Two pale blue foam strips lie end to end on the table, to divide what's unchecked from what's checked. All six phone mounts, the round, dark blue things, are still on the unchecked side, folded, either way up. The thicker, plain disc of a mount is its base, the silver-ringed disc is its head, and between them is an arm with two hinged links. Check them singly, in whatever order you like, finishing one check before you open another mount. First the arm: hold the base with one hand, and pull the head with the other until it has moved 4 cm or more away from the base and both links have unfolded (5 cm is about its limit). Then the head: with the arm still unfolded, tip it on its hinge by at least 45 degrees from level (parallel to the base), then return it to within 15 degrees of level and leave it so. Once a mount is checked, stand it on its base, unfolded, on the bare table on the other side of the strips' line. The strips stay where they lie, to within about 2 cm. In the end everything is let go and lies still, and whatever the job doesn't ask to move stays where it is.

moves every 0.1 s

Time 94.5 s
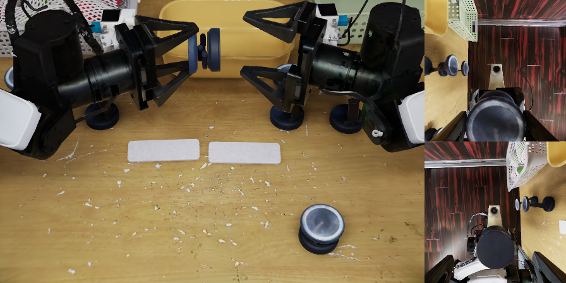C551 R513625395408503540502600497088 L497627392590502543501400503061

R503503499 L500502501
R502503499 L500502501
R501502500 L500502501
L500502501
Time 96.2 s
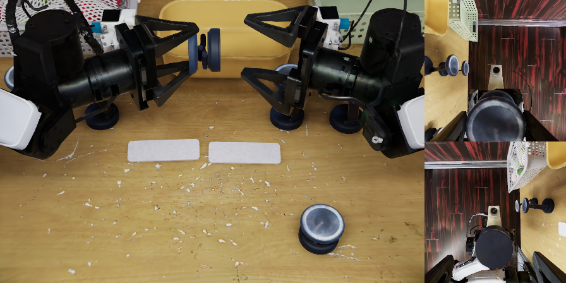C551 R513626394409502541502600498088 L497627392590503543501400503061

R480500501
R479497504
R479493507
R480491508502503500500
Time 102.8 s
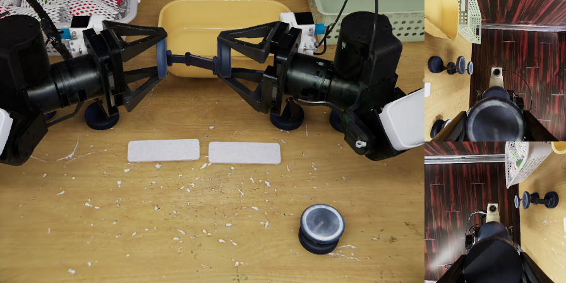C551 R505627392408504539503600497058 L487628391589504545502400506061

R503495509 L502495501502504500490
R503495508502501501532 L502495501502504500490
R503496508502501501532 L502495501502504500490
R503496508502501501528 L502495501502504500490
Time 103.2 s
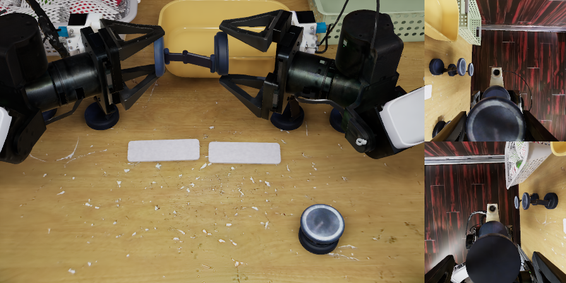C551 R506627393408504539503600496088 L486628392589504546502400504061

R501496506 L505495498501505499490
R500495505 L506497498500505499490
R499494503 L505500497499504499490
R500495501 L504500497499503499490
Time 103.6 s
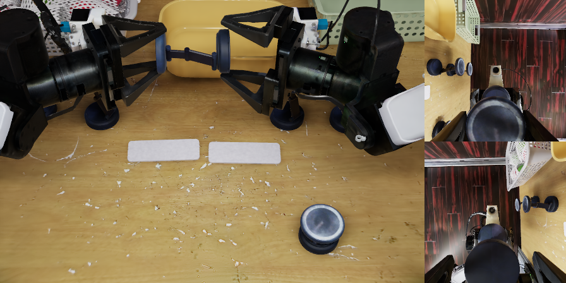C551 R506626394408503540502600497088 L487627392590503543502400503061

R507498499 L498500499
R515501498 L493500501
R521503495500500494500 L491502506502502504490
R522506490499500488500 L490505509503504509490
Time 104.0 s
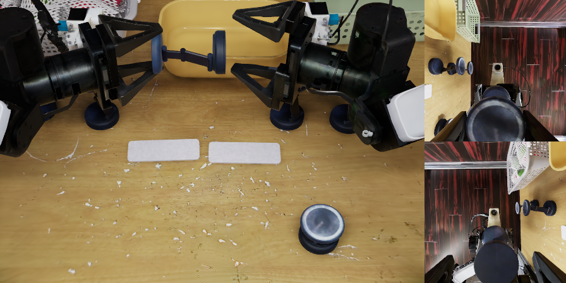C551 R511625396409503542503600499088 L485627393591504542503400502061

R521509483498499483500 L493508510506507515490
R520517481496499480500 L495513508507508520490
R519526482493500478500 L497520506506510524490
R518529482492500477500 L497525504506510525490
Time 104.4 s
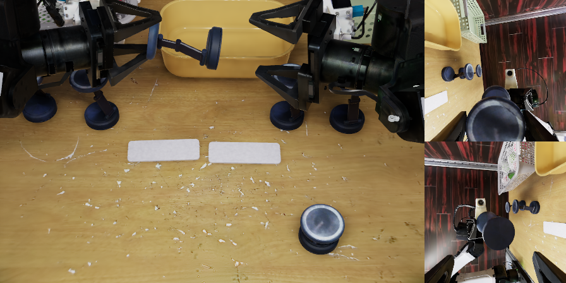C551 R517624392411517543519598500088 L484626398592515536520402490061

R518528480493500477500 L496527502505510526490
R519527480494501477500 L495531501504510526490
R519527479494502477500 L495534500503510527490
R520527479494503477500 L495534500504510527490
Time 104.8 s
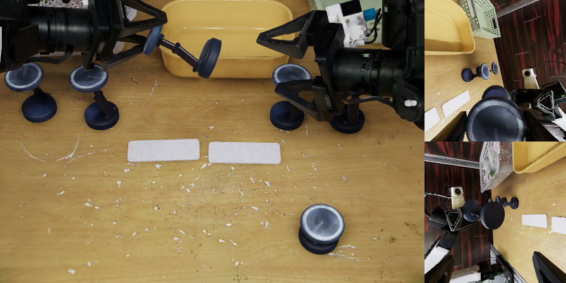C551 R521628388417534543537593498088 L484629401590532530540411478061

R519527478494503477500 L494533500504510527490
R519526477494502477500 L494533499505510528490
R518526477495502476500 L495532497505510528490
R517525475495502476500 L495532496505510528490
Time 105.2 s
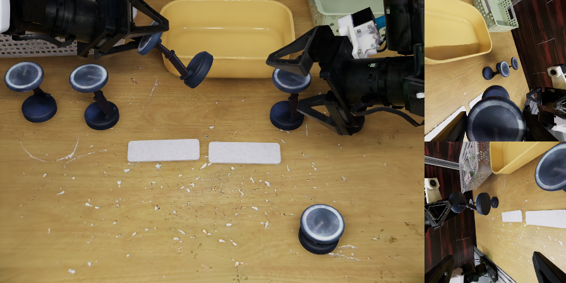C551 R526633383426551545554584494088 L483634405582550527557425466061

R516524474495502476500 L496531495504511528490
R518523475495502477500 L495530496504511528490
R518523475496502477500 L493529496505510528490
R519523475496503476500 L493529495505510528490
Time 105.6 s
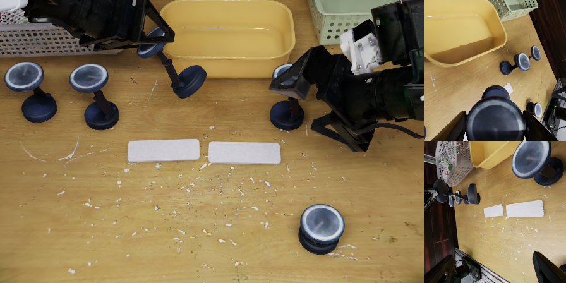C551 R529638377438565544569572491088 L483639407570566525569445454061

R518523475496503476500 L492529494505510528490
R519522476496503476500 L492528496505510528490
R521521477497504476500 L492528496505510528490
R521520477497504476500 L491527496505509528490
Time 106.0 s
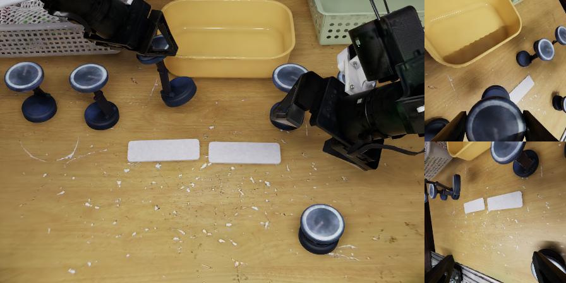C551 R531643371452577543582556490088 L483645409556579526575466442061

R521519477497504476500 L491527495505509529490
R522519478497505477500 L490526495506509529490
R523520478497506477500 L489526496505508527490
R524521478497507476500 L488525496505507525490
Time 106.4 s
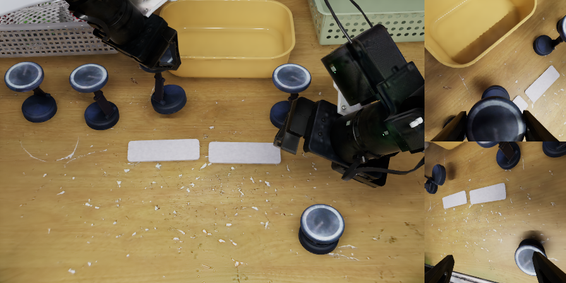C551 R532647365468585542591540490088 L483650409539587529574489433061

R524521479497507475500 L488524497502505519490
R524520480498507475500 L489523497500503513490
R522513486499507481500 L490518496498501509490
R522512488500507483500 L492518495498500506490
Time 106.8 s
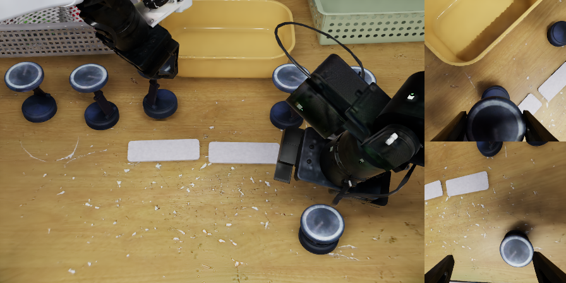C551 R534653359484590541596523487088 L482654410531590531572498431061

R522510489500506484500 L494519494497500505490
R520511488500505483500 L494520493497500505490
R519509490499504486500 L494521491496500505490
R518507492500504487500 L493520490496500505490
